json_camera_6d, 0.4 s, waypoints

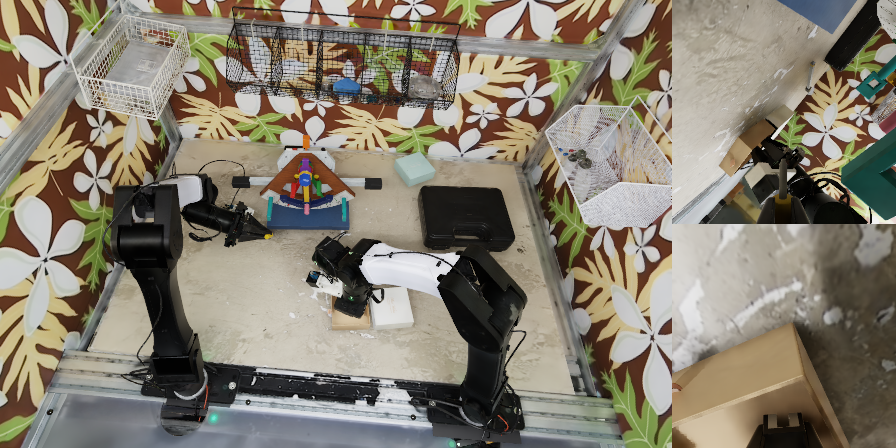R 43 196 913, 1 51 86, 36 -80 47, 20. L -174 25 932, 91 31 28, 39 -86 -31, 11. Camera 876, 3 -57 -82
{"right": {"position": [0.043, 0.196, 0.913], "rotation": [-0.931, -0.310, 0.191, 0.364, -0.805, 0.469], "gripper": 0.020}, "left": {"position": [-0.174, 0.025, 0.932], "rotation": [-0.148, -0.397, 0.906, 0.394, -0.864, -0.314], "gripper": 0.011}}

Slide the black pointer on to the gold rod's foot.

{"right": {"position": [0.041, 0.182, 0.890], "rotation": [-0.931, -0.312, 0.191, 0.366, -0.805, 0.467], "gripper": 0.017}, "left": {"position": [-0.174, 0.025, 0.932], "rotation": [-0.148, -0.397, 0.906, 0.394, -0.864, -0.314], "gripper": 0.000}}
